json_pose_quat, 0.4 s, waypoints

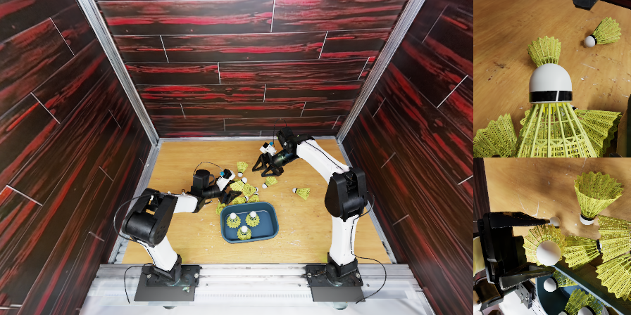R 369 -41 184, -11 75 -66, 9 -65 -75, 63. L 336 65 105, 37 -85 -38, -89 -44 12, 63. Camera -118 45 884, 63 2 -77, 0 -100 -2
{"right": {"position": [0.369, -0.041, 0.184], "rotation": [0.413, -0.908, -0.066, 0.031], "gripper": 0.063}, "left": {"position": [0.336, 0.065, 0.105], "rotation": [0.337, 0.723, -0.407, 0.446], "gripper": 0.063}}

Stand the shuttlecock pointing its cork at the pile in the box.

{"right": {"position": [0.365, -0.031, 0.196], "rotation": [0.445, -0.890, -0.091, 0.030], "gripper": 0.064}, "left": {"position": [0.342, 0.061, 0.126], "rotation": [0.336, 0.699, -0.415, 0.475], "gripper": 0.058}}
